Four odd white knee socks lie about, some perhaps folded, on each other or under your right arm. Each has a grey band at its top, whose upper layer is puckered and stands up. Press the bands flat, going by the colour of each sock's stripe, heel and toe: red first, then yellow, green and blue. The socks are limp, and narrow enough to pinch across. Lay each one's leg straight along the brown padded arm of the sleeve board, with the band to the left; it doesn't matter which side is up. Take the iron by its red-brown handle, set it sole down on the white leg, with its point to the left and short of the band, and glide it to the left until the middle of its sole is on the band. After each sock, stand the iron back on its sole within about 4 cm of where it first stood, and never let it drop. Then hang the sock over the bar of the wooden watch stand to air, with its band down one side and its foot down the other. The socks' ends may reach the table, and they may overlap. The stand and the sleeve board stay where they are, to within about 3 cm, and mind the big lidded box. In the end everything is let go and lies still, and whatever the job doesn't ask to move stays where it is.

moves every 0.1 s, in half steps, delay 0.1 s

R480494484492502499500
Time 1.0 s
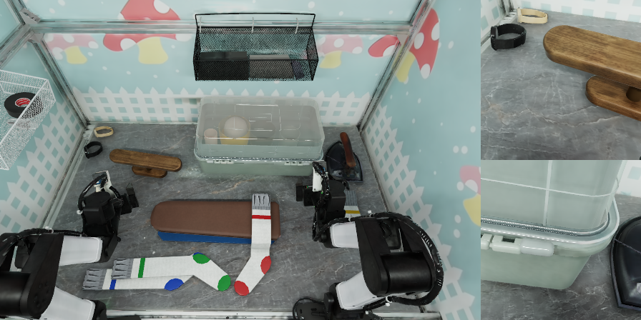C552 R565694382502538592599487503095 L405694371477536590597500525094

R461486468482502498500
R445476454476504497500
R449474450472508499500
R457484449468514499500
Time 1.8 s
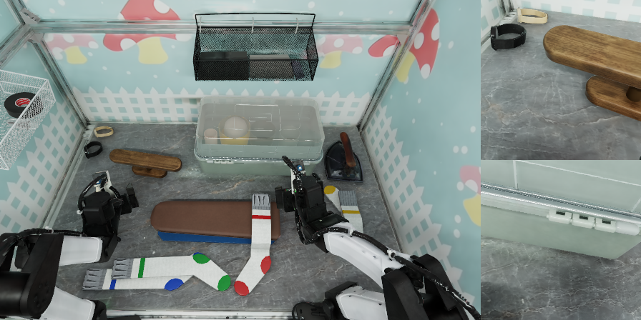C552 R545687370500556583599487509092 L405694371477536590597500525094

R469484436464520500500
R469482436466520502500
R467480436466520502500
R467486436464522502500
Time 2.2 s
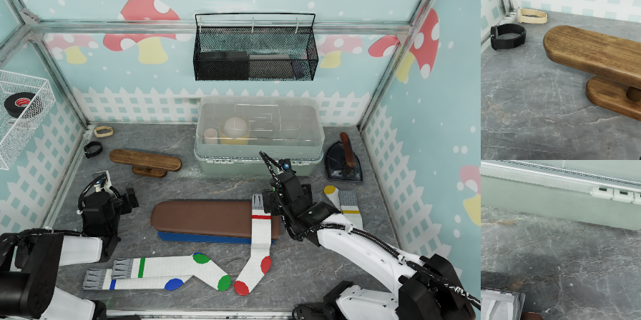C552 R535683362500568573599491508090 L405694371477536590597500525094

R467488436464522502500
R487494452474520499500
R493492455478518500495
R494492459480518500495
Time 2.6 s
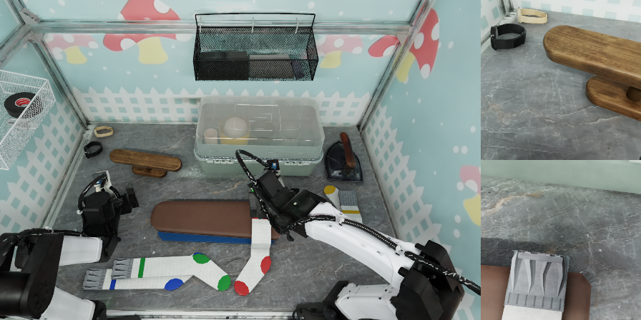C552 R527681353502580561600495503088 L405694371477536590597500525094

R482484462482514502500
R487484474486512503500
R493488475488512503500
R492490477488510501500
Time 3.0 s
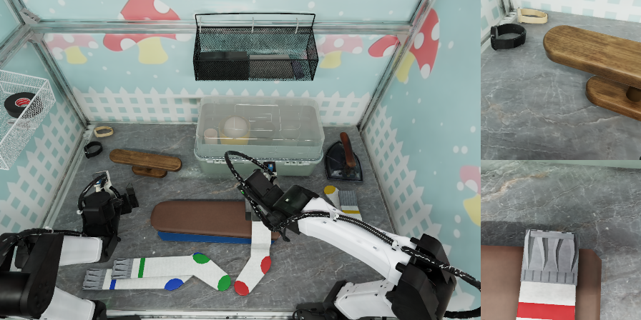C552 R524680349503583555600496500086 L405694371477536590597499525094

R488490477488506503500
R486488480490506503500
R490488481490506503500
R490488481490506501500
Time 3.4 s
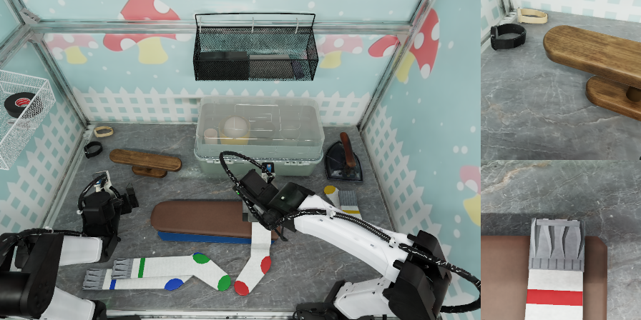C552 R521679347503586551600498497086 L405694371477536590597499525094

R494490485492504501500
R496490485492504501500
R495492487494504501500
R495490489494504499500
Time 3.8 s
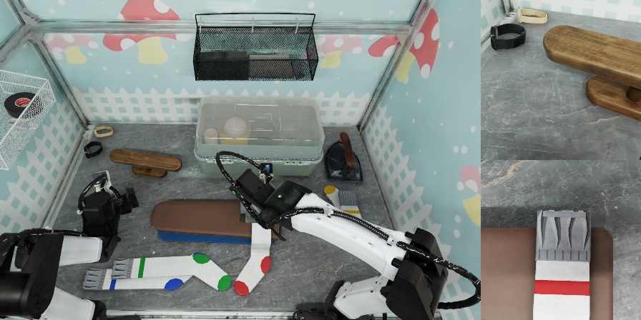C552 R520679345503587549600499496086 L405694371477536590597499525094

R497492492
R501492494
R503492494
R501492494
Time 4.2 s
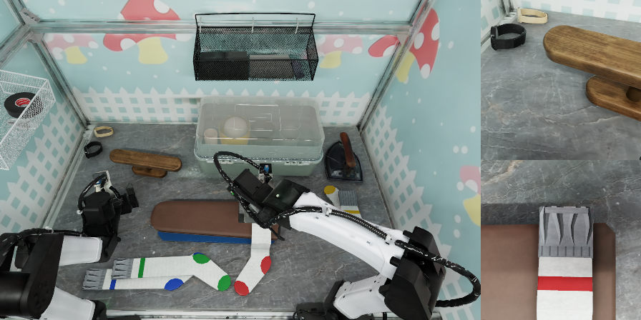C552 R520679345503588548600499495086 L405694371477536590597500525094

R500492496
R500492496
R502496498
hold
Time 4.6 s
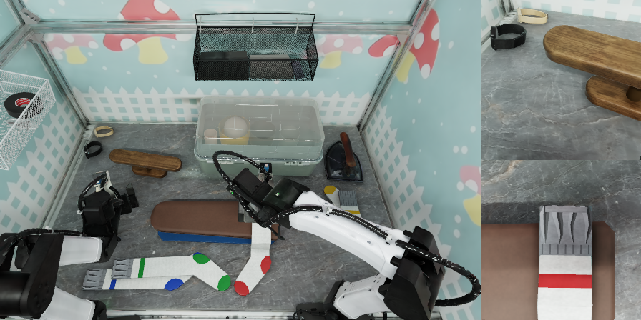C552 R520677344503588547600499495086 L405694371477536590597500525094

hold
hold
hold
hold
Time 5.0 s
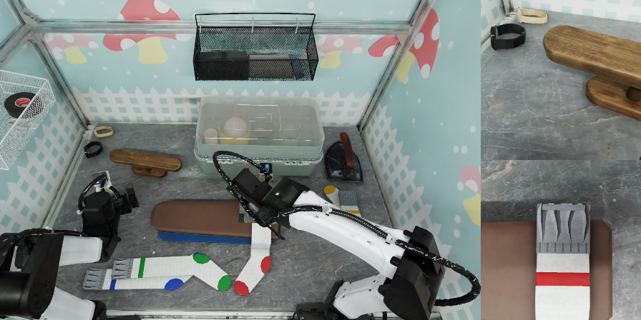C552 R520678344504588547600498495086 L405694371477536590597500525094

R501516514
R501534528
R502554542502500502494
R507570549500500500494
R506574553500498500494
R502570557
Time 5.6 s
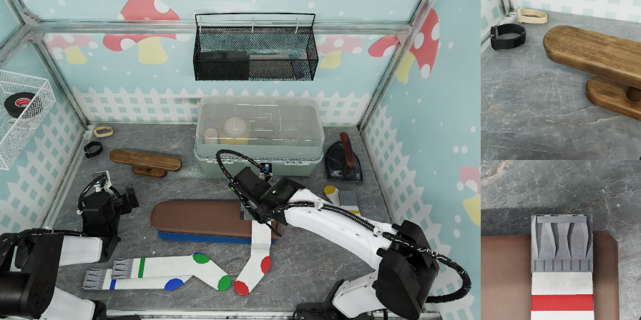C552 R521685349505589546600498492080 L405694371477536590597500525094

R499564548504496502500
R498562540506496503500
R497550526506496503500
R498540518504496502500
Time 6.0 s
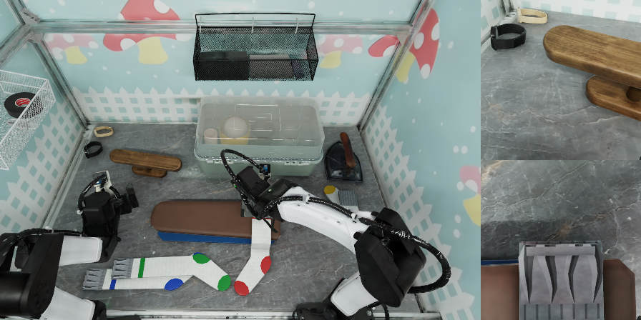C552 R521695356505589545600498492078 L405694371477536590597499525094

R501530512
R503528508
R506526505
R508522503
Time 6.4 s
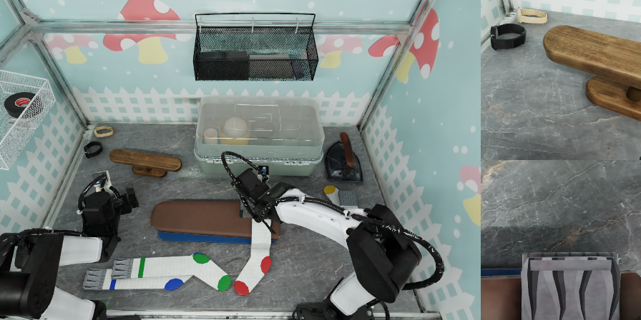C552 R520698357504588547600500493078 L405694371477536590597499525094

R508516501
R510514501
R510514499
R510512499
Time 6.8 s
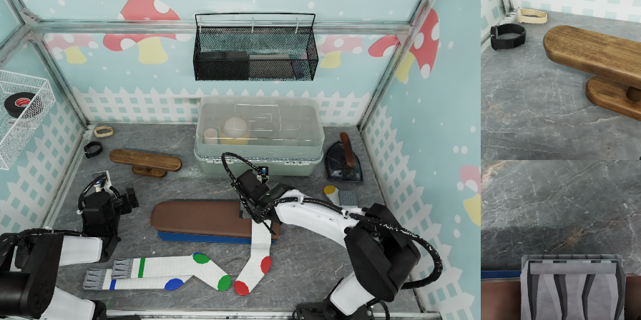C552 R520699357503588547600500493078 L405694371477536590597499525094

R506508501500498498460
R504508500500500498460
R508506497498500496460
R510506497498500496460
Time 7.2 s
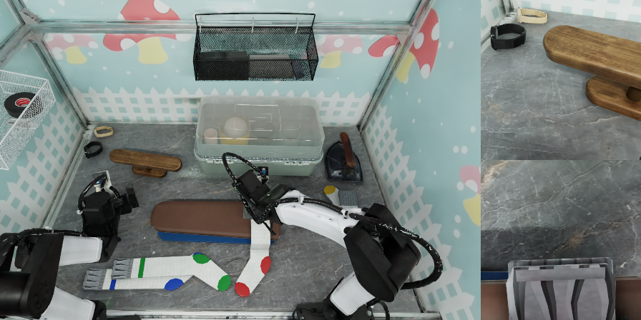C552 R519699357502588547600501494057 L405694371477536590597499525094

R510508497498502496460
R510508497498502496460
R509480491
R510454485
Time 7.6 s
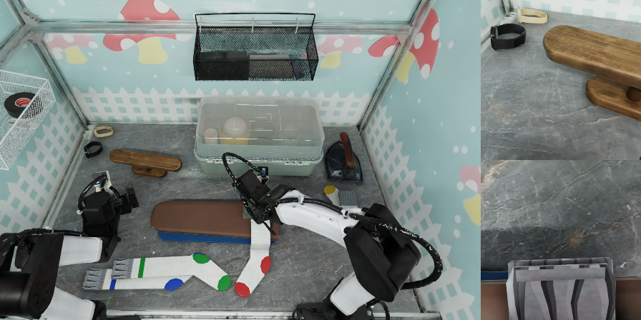C552 R519699357502588547600501494057 L405694371477536590597499525094

R508412477
R507372473
R503362474
R507376473
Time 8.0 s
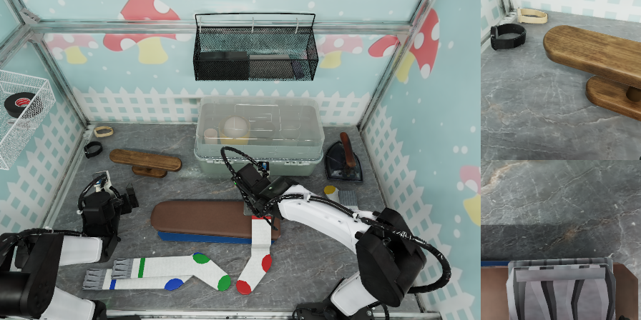C552 R519686355502589547600501495057 L405694371477536590597499525094

R515424475
R518454486502504496490
R517472490502504496490
R513476493504504498490
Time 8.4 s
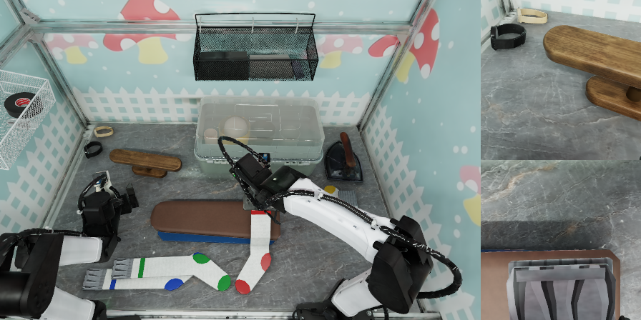C552 R519679353503589545600499495057 L405694371477536590597500525094

R510474497506504499490
R508474499508504501490
R504474500508504501490
R502480502506502501490
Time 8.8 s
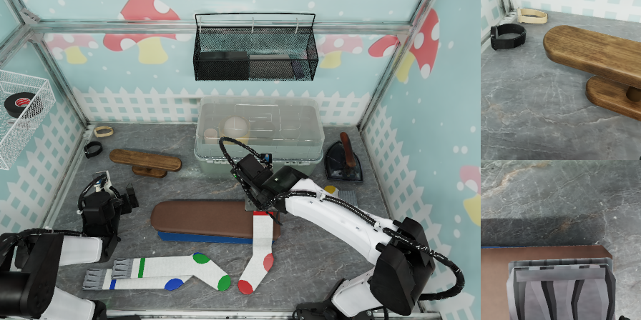C552 R521678352504589545600498494057 L405694371477536590597500525094

R498488504
hold
hold
hold
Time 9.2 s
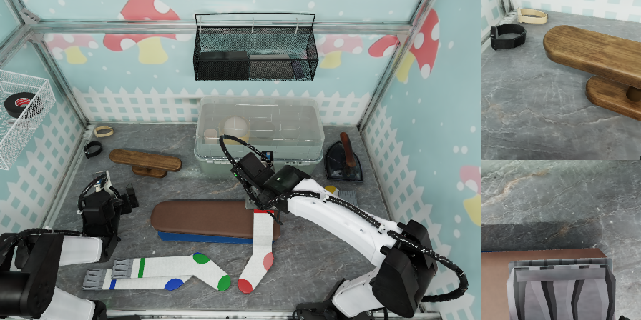C552 R521676352504588547600498494057 L405694371477536590597499525094

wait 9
R510474497506490501490 L498498496492514499500
R521446496512480501490 L497494492486526497500
R521446496512482501490 L497492492488526497500
R527432495516476502490 L503488494486532499500
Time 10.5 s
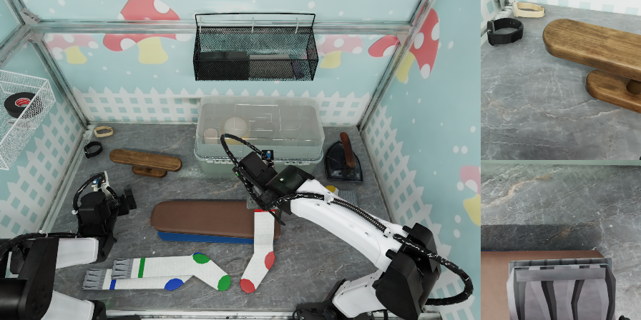C552 R521672352502587550600499498057 L403694370481540590598499521094

R533430495516472500490 L511492495484538500500
R535428494516470498490 L509490495482538500500
R535420492518466500490 L509486493482540500500
R531416491518462500490 L513490491480542500500
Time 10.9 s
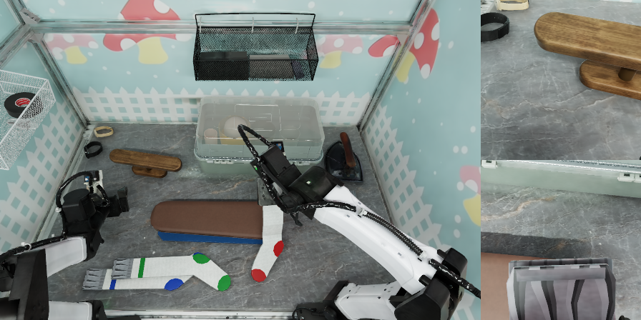C552 R526661352495581558600501508057 L402693369494546588600498508094

R527424493516462500490 L511492489482542500500
R525422491516460502490 L514492485482544502500
R523422490518458502490 L514492483482544502500
R519424488518460504490 L514488485482544502500
